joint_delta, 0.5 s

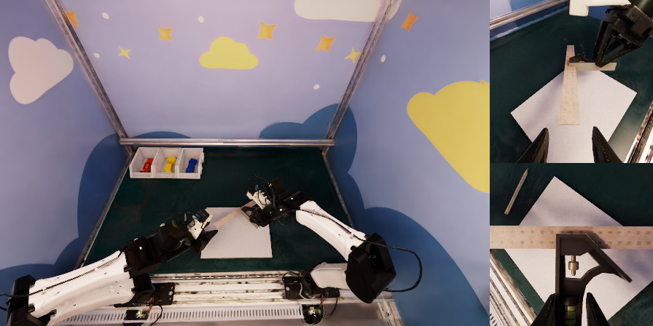R joints 30 73 52 -40 -21 -1, 228 -102 130, 19 53 -83, 62 -72 -31, 28. L joints -61 44 30 -14 -11 -6, 167 66 180, 59 -65 -48, -75 -66 -1, 43. Camera -156 -26 891, 67 -5 -74, -4 -100 3

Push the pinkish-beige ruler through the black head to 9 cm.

R500500497500500500472 L513558500558512511501
